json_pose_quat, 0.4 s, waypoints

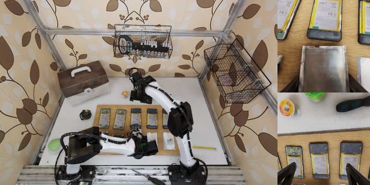R 394 -48 138, 23 7 -97, -11 -99 -10, 88. L 183 -27 33, 64 5 -76, 11 -99 2, 71. Camera -123 -33 894, 61 0 -79, 0 -100 1
{"right": {"position": [0.394, -0.048, 0.138], "rotation": [0.043, -0.991, 0.060, -0.115], "gripper": 0.088}, "left": {"position": [0.183, -0.027, 0.033], "rotation": [0.009, -0.937, -0.053, -0.345], "gripper": 0.071}}

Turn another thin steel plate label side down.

{"right": {"position": [0.386, -0.062, 0.128], "rotation": [0.009, -0.994, 0.054, -0.090], "gripper": 0.089}, "left": {"position": [0.184, -0.021, 0.031], "rotation": [0.022, -0.933, -0.053, -0.354], "gripper": 0.066}}
